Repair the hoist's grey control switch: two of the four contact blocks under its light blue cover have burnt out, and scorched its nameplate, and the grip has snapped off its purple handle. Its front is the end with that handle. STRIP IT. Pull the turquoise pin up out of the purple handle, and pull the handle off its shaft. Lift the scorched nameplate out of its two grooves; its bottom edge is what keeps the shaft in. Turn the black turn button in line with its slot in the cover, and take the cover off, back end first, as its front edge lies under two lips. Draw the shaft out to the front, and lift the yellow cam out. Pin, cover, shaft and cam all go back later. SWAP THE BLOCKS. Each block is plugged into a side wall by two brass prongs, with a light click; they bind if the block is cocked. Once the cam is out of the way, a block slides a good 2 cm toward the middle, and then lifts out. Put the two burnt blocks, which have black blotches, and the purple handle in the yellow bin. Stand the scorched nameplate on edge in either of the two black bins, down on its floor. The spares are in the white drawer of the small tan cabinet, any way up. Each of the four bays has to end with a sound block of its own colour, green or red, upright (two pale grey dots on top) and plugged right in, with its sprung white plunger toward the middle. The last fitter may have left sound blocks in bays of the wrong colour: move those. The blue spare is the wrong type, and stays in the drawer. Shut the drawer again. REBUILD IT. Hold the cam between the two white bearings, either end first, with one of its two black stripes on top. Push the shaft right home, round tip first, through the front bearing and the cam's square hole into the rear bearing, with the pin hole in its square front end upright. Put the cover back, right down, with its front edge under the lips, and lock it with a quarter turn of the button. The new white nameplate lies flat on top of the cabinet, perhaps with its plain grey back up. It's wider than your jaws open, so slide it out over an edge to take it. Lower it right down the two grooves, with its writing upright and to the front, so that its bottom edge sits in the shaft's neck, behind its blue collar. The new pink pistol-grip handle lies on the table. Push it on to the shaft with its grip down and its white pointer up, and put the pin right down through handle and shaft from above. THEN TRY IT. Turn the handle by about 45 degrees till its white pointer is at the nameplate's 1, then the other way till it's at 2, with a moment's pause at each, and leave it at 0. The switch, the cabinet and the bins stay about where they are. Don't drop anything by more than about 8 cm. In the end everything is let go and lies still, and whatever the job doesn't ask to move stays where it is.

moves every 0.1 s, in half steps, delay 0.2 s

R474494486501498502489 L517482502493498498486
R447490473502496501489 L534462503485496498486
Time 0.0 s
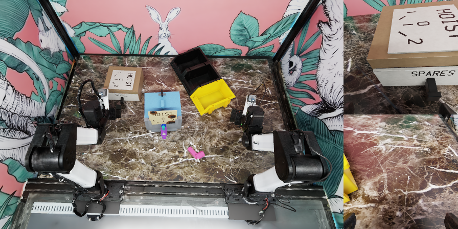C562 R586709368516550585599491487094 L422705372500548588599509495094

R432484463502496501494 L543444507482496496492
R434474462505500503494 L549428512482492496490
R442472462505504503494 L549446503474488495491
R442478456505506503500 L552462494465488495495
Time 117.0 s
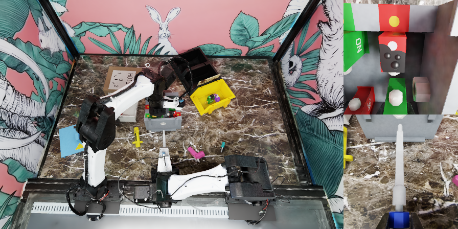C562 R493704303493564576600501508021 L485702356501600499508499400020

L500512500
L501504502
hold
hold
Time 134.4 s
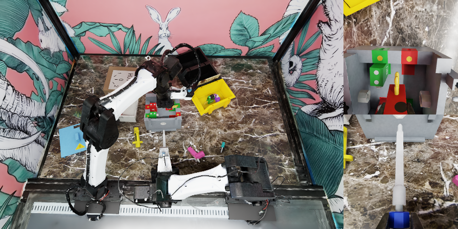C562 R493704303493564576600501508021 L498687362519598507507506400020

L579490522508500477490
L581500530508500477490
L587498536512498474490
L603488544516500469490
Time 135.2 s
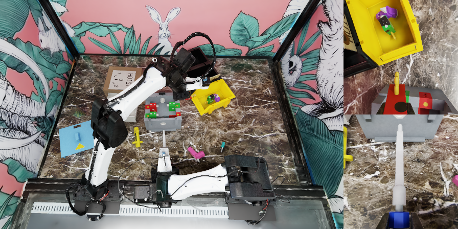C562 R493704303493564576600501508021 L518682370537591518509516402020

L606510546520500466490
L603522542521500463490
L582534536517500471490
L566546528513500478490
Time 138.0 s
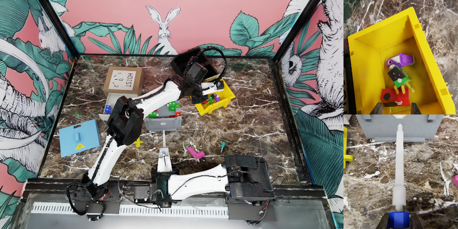C562 R493704303493564576600501508021 L540698380556578530513527405031

L496502499
hold
hold
hold
hold
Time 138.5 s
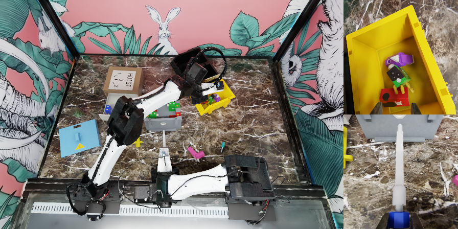C562 R493704303493564576600501508021 L540699380555578529513526404031

L488460493
L478422487
L455396481496490501500
L440362479496482499500
L452362490501484496500
L434386495501474496500
L418426497496468499500
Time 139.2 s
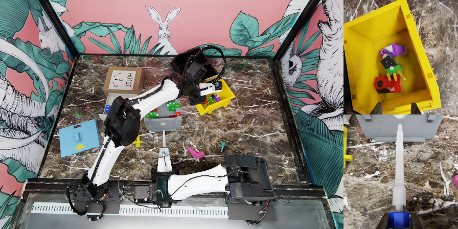C562 R493704303493564576600501508021 L535694376552582526515521403031

L407458492490464503500
L399468494488462503500
L399466494490460503500
L407464494492462502500
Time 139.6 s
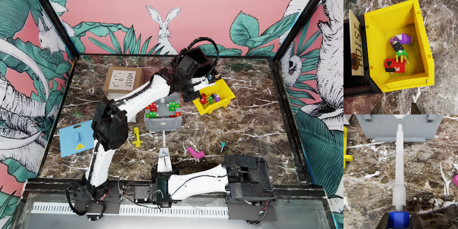C562 R493704303493564576600501508021 L525686374548583529527517405031

L405462493494460502504
L402464491494460502500
L404470491492462502500
L403472493492460502500
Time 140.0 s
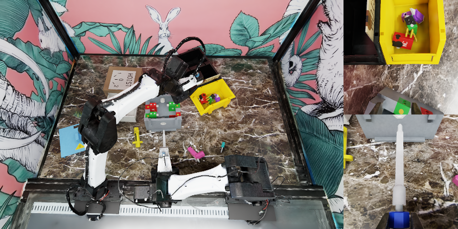C562 R493704303493564576600501508021 L512687372541586530543511410033

L400476492492460502500
L406480488491462505500
L401480488491462505500
L401480488491460505500
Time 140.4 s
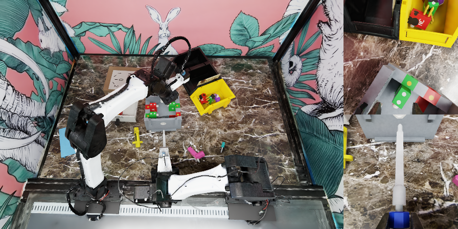C562 R493704303493564576600501508021 L498687371534589532559506419034

L402484483491462505500
L400486484489462505500
L400486482489462505500
L404488483489464505500
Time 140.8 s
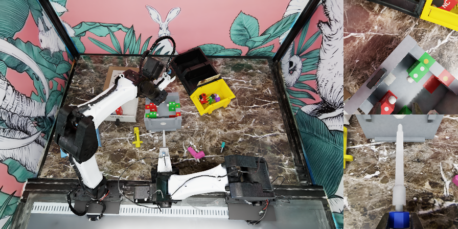C562 R493704303493564576600501508021 L485688369528591531572502431034

L401490479489462507500
L401492477488462508500
L404494476488464508500
L402496477488464508505
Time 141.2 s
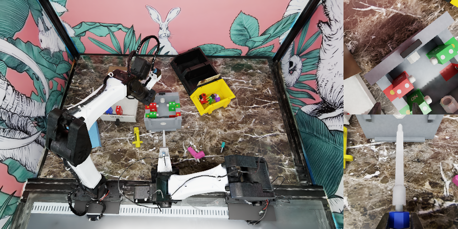C562 R493704303493564576600501508021 L470689367520594529585498447034

L400498475488464508505
L406498474488466508500
L404500474486464508500
L408500473486466508500
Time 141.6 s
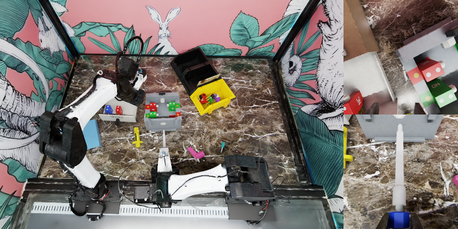C562 R493704303493564576600501508021 L458691366515596526592496461039

L412502472488468508500
L432498473490476509500
L446500475492480508500
L457500481491482506500
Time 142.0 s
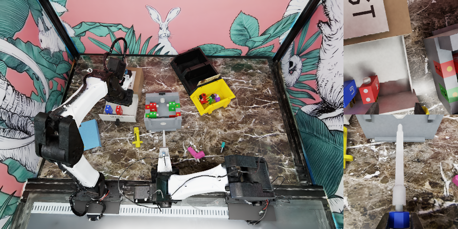C562 R493704303493564576600501508021 L444694364509597521598495479039

L455504481491482506500
L458506482491484506500
L462508481492486508500
L466510482492488508500
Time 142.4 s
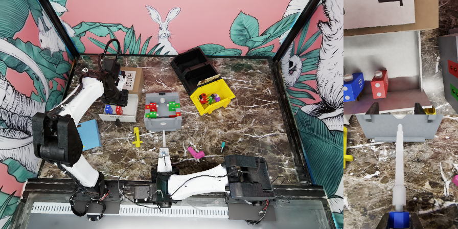C562 R493704303493564576600501508021 L441695363508598520599495486039

L469510484492488508500
L469510484491488506500
L467512486491488506500
L471510485491492506500
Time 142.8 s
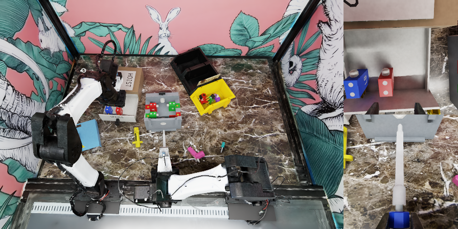C562 R493704303493564576600501508021 L438696363506598518600496491039

L477508485491494506500
L484506486494496508500
L484506488494496508500
L484506488494498508500
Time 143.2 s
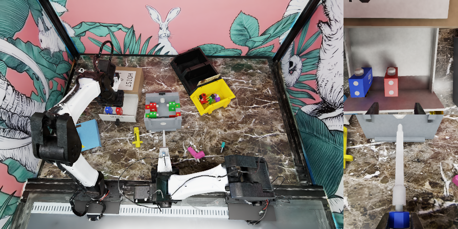C562 R493704303493564576600501508021 L436696362506598518600496494039

L486504487493498506500
L488504487493498506500
L491504488495498504500
L494502491
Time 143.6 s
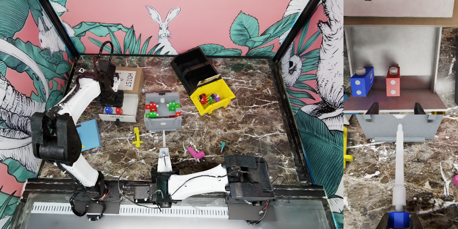C562 R493704303493564576600501508021 L435697362504598517600497494039

L496502495
L497500497
hold
hold
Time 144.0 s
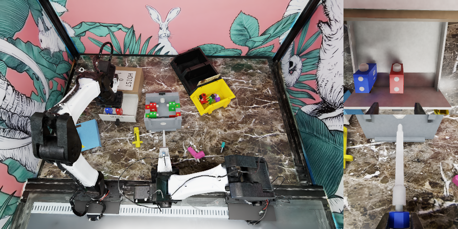C562 R493704303493564576600501508021 L434697361502599515600498495039

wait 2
L501520510502500499500
L500538516504498499500
L501538518
L502536522506498498500
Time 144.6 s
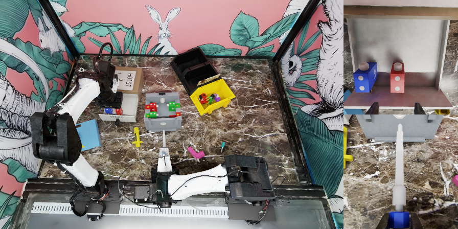C562 R493704303493564576600501508021 L434698360502599514600499495039

L503528526508500500500
L502524524508500500500
L501524520506500500500
L503520518506500498500
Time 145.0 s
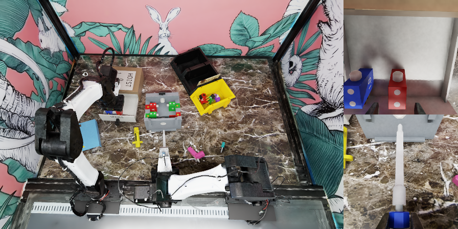C562 R493704303493564576600501508021 L434705361502599514600499496039

L501518518506500498500
L500516516506500498500
L502512514
L503512512
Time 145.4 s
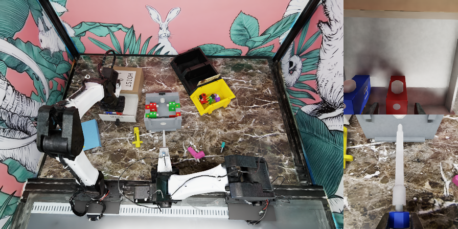C562 R493704303493564576600501508021 L434708362502599514600499496039

L502512508502500499500
L502510508
L502506508
L503502510
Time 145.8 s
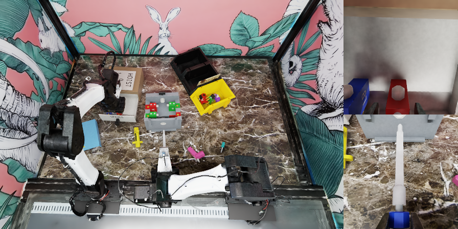C562 R493704303493564576600501508021 L434710362502599514600498496039

L503500510
L503500510
L503500510
L502500508504500499461
L502500506502500499461
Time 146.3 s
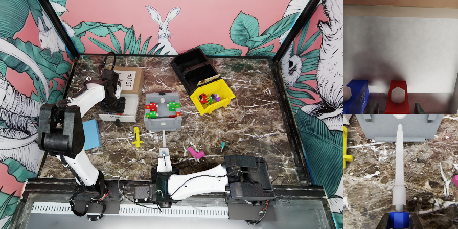C562 R493704303493564576600501508021 L434711362502599514600498497039

L503500503502500499482
L502500501500500500482
L502500501500502500482
hold
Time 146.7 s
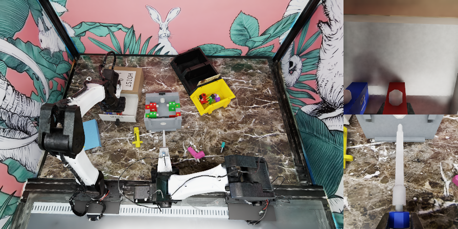C562 R493704303493564576600501508021 L434711363502599515600498497019

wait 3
L500462500
L500424500
L500390500502498499490
L501370498504496499490
L499384473502480499490
L497404451500464500490
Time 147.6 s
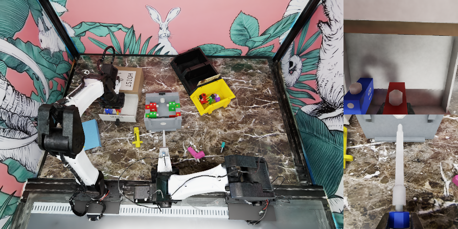C562 R493704303493564576600501508021 L434701365502599515600498497019

L498432430498452501490
L497450422498448501490
L496464418500444500490
L493478415498442501490
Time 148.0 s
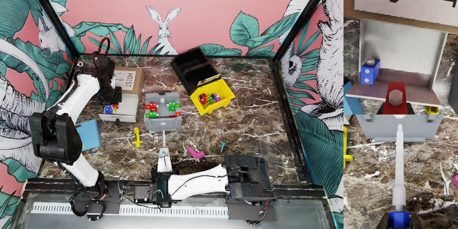C562 R493704303493564576600501508021 L435691359500599516599498514019

L492488417498440501490
L493494421500440500490
L492502424501438502490
L492506425501438502490
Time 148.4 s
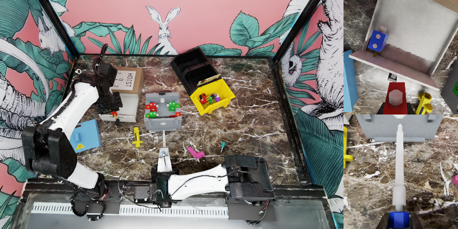C562 R493704303493564576600501508021 L435690349497599514593498537019

L491514430502438501490
L490520432502438501490
L490528441502438501490
L493532450505438503490
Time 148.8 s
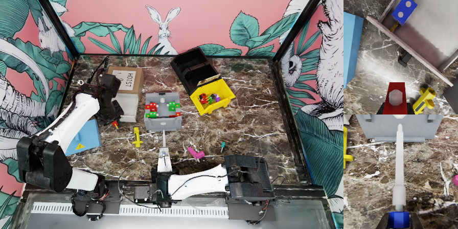C562 R493704303493564576600501508021 L436693338493599511580499561020

L493540460505440503490
L492544465505440503490
L491542475507442502490
L491538484507448502490
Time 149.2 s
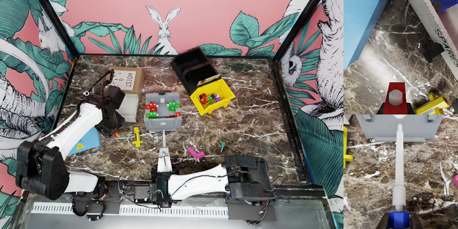C562 R493704303493564576600501508021 L436700329489599507560501580020

L493532489507456502490
L494520493503470503490
L494518493501482504490
L494518491501490504490
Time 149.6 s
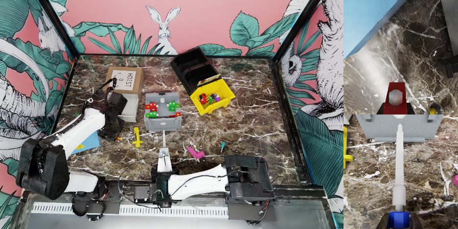C562 R493704303493564576600501508021 L436707328488599508540498592020

L491520488499494504490
L491520488497496505490
L491512490497498505490
L491512490497498505490
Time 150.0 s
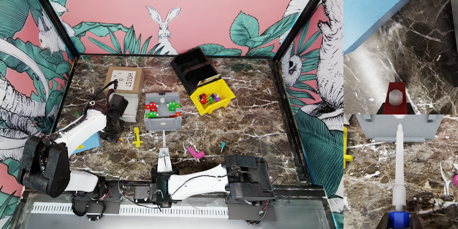C562 R493704303493564576600501508021 L437710328488599508535497594020

L491514488497498505490
L490514486498498507490
L490510486498500507490
L491504488497500505490
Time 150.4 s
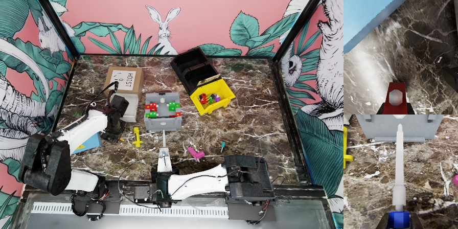C562 R493704303493564576600501508021 L437712328488599508534496594020

L491500488497500505490
L490500486495500505490
L490500486495500505490
L490500486495500505490
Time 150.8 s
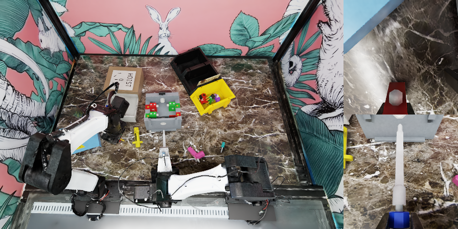C562 R493704303493564576600501508021 L437713328488599509534496594020

L492500486495500504514
L495500489497500503513
L498498494498500501512
hold
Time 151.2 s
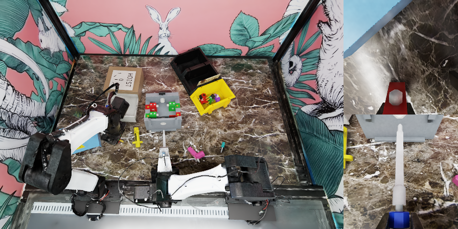C562 R493704303493564576600501508021 L436713327486599508534498594026

hold
hold
hold
hold
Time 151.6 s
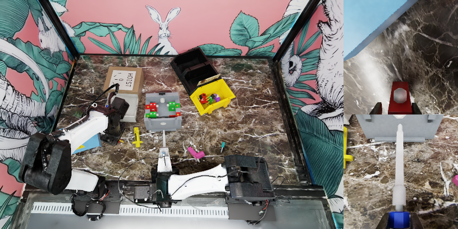C562 R493704303493564576600501508021 L435713326485599507534499594032

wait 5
L506470498
L512438497
L515422496
L514422498
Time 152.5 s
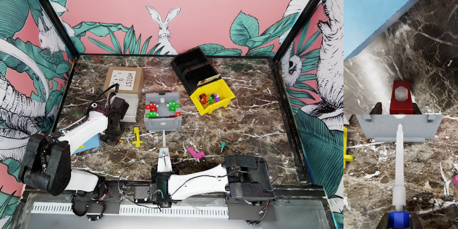C562 R493704303493564576600501508021 L436712326485599507535499594032

L506456490489542505500
L499480488478584510500
L497494490475622513500
L499494498475642513500
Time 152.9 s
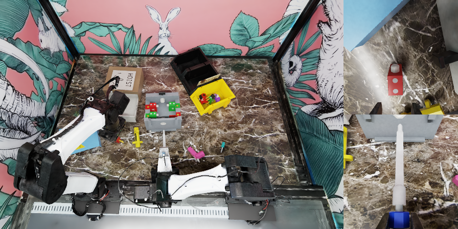C562 R493704303493564576600501508021 L438702326486599509542498591032

L503494503474652511500
L504494505474658511500
L504494507474660511500
L505494509474662511500
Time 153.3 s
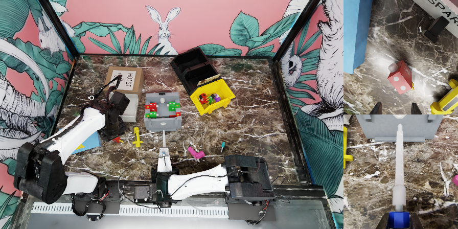C562 R493704303493564576600501508021 L436701325485599504587511547032

L505494509474662511500
L505494511476662511500
L505494511476662511500
L506494513476662511500
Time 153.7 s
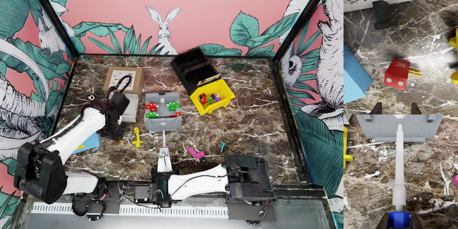C562 R493704303493564576600501508021 L436701326483599502595517473032

L504494514476662511500
L504494514476662511500
L504494514476662511500
L504494514476662511500
